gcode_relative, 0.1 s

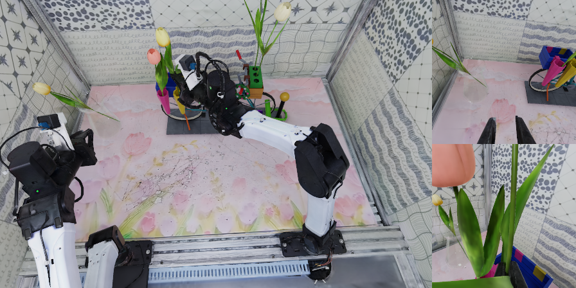R 445 100 328, 69 73 1, 72 -68 9, 2. L 258 335 311, 95 -4 -31, 0 -99 12, 18. Camera -117 2 858, 51 -2 -86, -5 -100 -1

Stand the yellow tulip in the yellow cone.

T1 G91 G1 X-0.2 Y0.0 Z-2.7 A0.0 B0.0 C0.0 S0.0
T2 G91 G1 X0.0 Y0.0 Z0.0 A0.0 B0.0 C0.0 S18.9
